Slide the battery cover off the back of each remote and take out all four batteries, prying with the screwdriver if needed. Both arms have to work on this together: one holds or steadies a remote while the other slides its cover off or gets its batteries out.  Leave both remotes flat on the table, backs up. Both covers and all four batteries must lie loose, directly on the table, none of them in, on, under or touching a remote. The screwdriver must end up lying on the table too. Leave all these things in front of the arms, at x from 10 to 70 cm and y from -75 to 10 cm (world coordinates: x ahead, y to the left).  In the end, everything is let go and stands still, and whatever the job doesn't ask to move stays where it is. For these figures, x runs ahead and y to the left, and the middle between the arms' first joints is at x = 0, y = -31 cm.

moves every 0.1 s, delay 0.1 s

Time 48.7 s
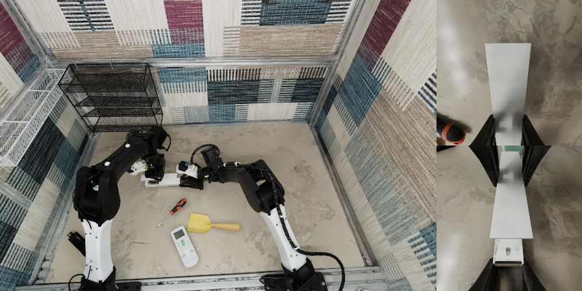C550 R455719378411546496496500600028 L435709376498600502497498600028

R502502500 L481497475499511500500
R502502500 L476495471501514499500
R502502500 L476496473503515498500
R502502500 L479503474503516498500
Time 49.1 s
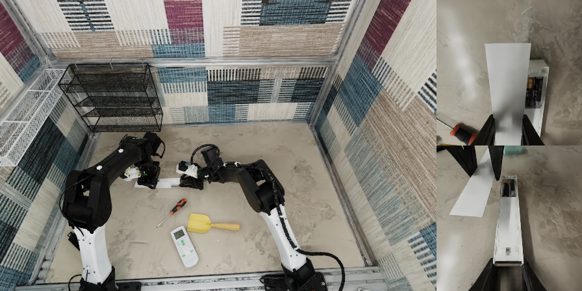C550 R455719378411546496496500600028 L429710366497600499505501600028

R502502500 L484509478503516498500
R502502500 L488512480502515498500
R502502500 L491510486503513498500
R502502500 L495510495503509498500
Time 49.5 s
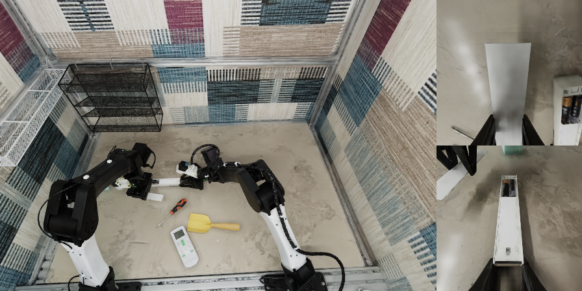C550 R455719378411546496496500600028 L423712356498600499519501598028

R502502500 L498511500503506498500
R502502500 L500512503503504498500
R502502500 L500512501502503498500
R502502500 L500511501502502498500
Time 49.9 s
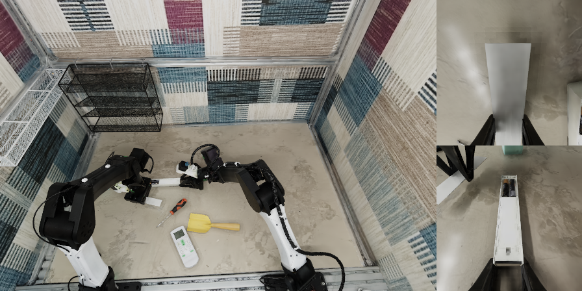C550 R455719378411546496496500600028 L421716354498600501524500597028

R502502500 L501507503
R502502500 L501507503
R502502500 L501507503
R502502500 L501509502
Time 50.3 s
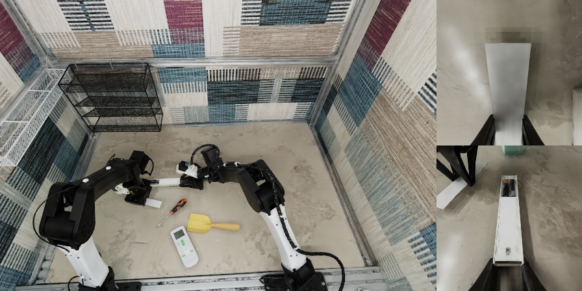C550 R455719378411546496496500600028 L421719354498600502526498597028

R502502500 L501508501
R502502500 L501506501
R502502500 L501506501
R502502500 L501505500
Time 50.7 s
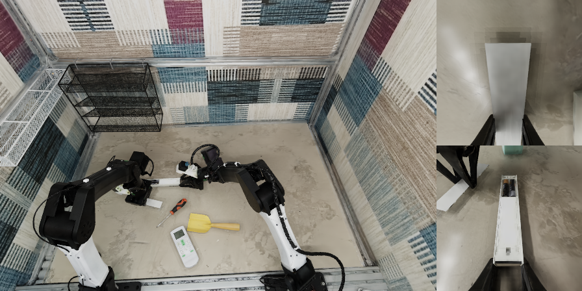C550 R455719378411546496496500600028 L421720354499600504526497597028

R502502500 L501505500
R502502500 L501505499
R502502500 L500505499
R502502500 L500505499
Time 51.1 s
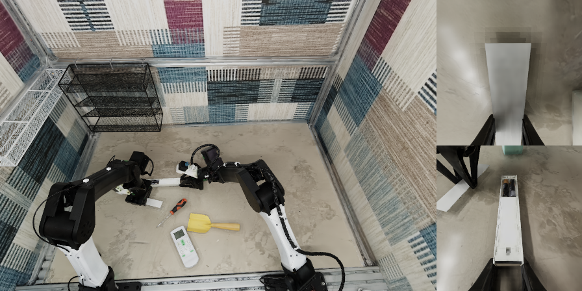C550 R455719378411546496496500600028 L421720355499600504526496597028

R502502500 L500504499
R502502500 L500503499
R502502500
R502502500
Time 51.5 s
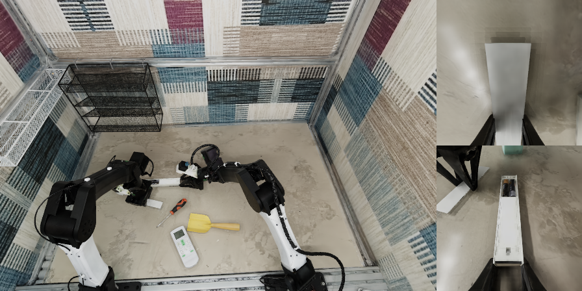C550 R455719378411546496496500600028 L421721354500600503526497597028

R502502500
R502502500
R502502500 L500500500499500500517
R502502500 L500500500499500500517
R502502500 L500500500500500500510
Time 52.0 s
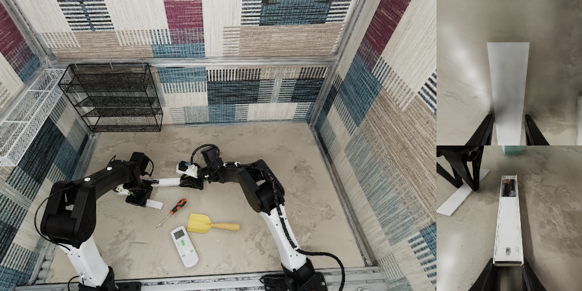C550 R455719378411546496496500600028 L421721354500600502526498597039

R502502500
R502502500
R502502500
R502502500 L500489500
R502502500 L500478500
R502502500 L501469504500507501508
R502502500 L503462511501513500508
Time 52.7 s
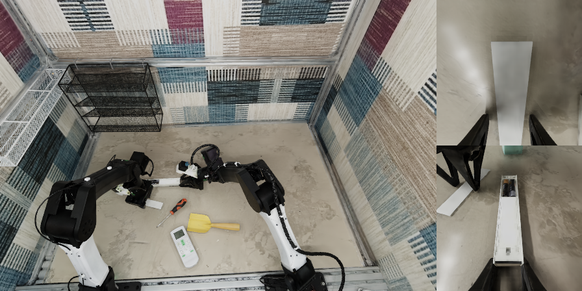C550 R455719378411546496496500600028 L421720354500600501526499597044

R502502500 L504467514502520500500
R502502500 L504475512501525501500
R502502500 L504485509499527502500
R502502500 L504490510498529502500
